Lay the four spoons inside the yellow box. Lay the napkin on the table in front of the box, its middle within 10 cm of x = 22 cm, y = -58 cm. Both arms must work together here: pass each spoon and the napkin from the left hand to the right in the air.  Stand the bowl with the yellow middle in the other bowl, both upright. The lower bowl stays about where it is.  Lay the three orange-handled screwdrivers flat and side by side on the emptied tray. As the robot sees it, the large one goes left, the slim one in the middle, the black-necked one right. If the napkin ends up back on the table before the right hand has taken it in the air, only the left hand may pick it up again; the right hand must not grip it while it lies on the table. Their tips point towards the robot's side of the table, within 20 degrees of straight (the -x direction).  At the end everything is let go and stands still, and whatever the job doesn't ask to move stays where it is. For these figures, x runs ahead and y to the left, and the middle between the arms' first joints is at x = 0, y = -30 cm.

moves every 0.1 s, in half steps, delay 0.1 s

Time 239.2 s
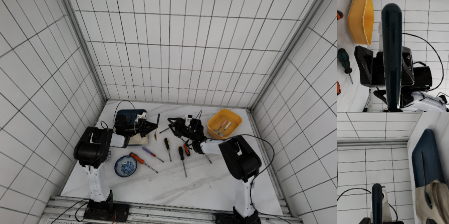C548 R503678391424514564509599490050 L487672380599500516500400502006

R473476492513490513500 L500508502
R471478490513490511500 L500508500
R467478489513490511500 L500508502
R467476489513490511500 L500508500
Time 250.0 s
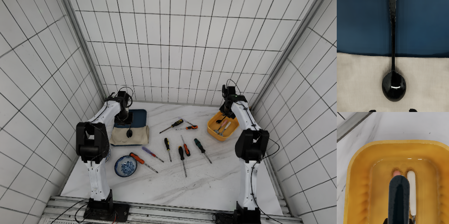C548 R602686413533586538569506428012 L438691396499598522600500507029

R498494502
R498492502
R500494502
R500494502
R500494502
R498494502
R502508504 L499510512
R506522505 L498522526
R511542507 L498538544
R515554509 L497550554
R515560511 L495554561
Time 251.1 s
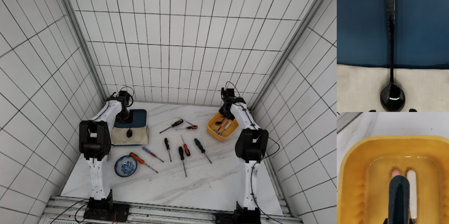C548 R602691412533587537569505428012 L439695401499598522600500507029

R511556513 L493548559
R505534516506498499490 L492530543
R502528518508498499490 L490528529
R501532516506498499490 L489528517
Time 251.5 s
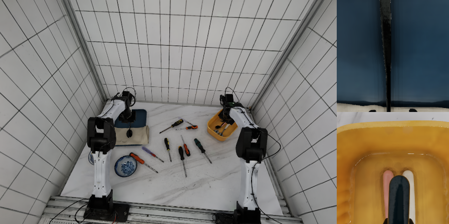C548 R604700412533587537568505427012 L439703410499598522600500507029

R501542508 L491532515
R501540506 L491534513
R501532508 L491524509
R503532506 L491518507
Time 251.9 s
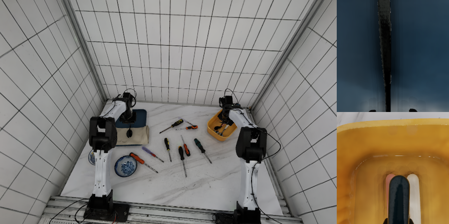C548 R604703414533586539568507427012 L439708412499598521600500506029

R502536502 L491514507
R502542500 L490518505
R502546498494498501490 L492524501
R502546498494498501490 L492528497
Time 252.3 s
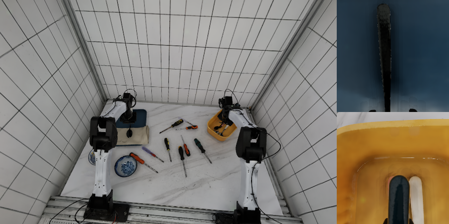C548 R604704414533585541568508427012 L439709414499597523600500506029

R502546498494498501490 L492528495
R502546496492498501490 L491526491
R502542496492498501490 L491524489
R502542496492498501490 L491522487
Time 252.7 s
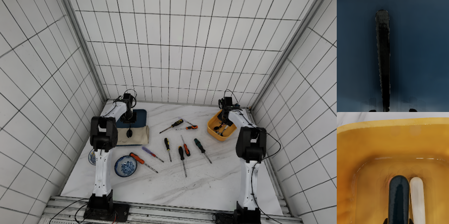C548 R604705415533585542568509427012 L439710415499597524600500506029

R502542496492498501490 L491520487
R502542496492498501490 L491520485
R501538494492498501490 L491520485494500501500
R500524496494498501490 L491518487
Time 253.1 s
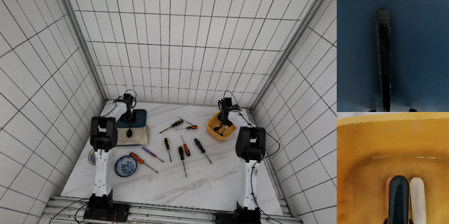C548 R604708414533585540568508427012 L438711414499597524600500507029

R498508498 L495508494
hold
R498496500
R498496500
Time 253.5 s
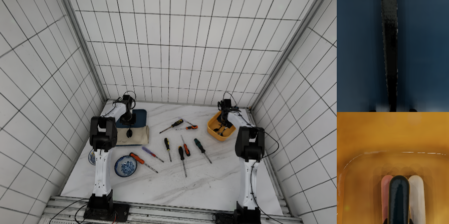C548 R604710414533586539569506427012 L437713413498598522600500507029

R498496500
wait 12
R502498500500500500515 L500500500500500500471
R502498500500500500515 L500502500500500500471
R500498500500500500513 L500502498500500500489
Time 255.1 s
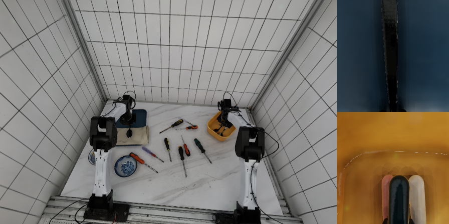C548 R604710414533586539569506428019 L437713413498597522600500507008

hold
hold
hold
R500486500 L502490496
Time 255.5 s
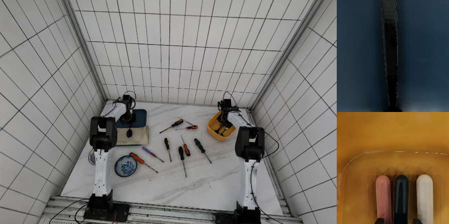C548 R604710414533586539569506428026 L437713413498597522600500507005

R498474498 L502478496
R494448497 L501452492
R492420497 L499424488
R492394497 L499396486
R490376497508500499500 L499374488
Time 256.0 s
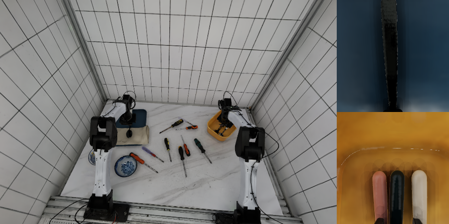C548 R604708412533587536569504427026 L437712412498598519600500507005

R488372495508500499500 L507366487507498493496
R483376491 L514366481509500487496
R471396486504498504525 L529382469508500471496
R460416479505498510525 L545398464508500459496
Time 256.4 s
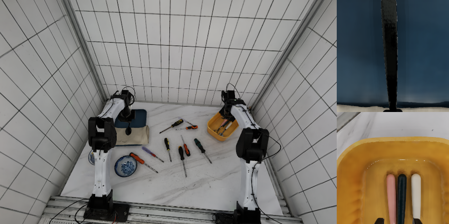C548 R603692413533586539569506428032 L439702410502598518600497506005

R440440475508494519512 L557412461508500449496
R422454479515492529500 L559426459505500445496
R408466478519490534500 L559428467507500441496
R401472489523488538500 L562426473511500439496
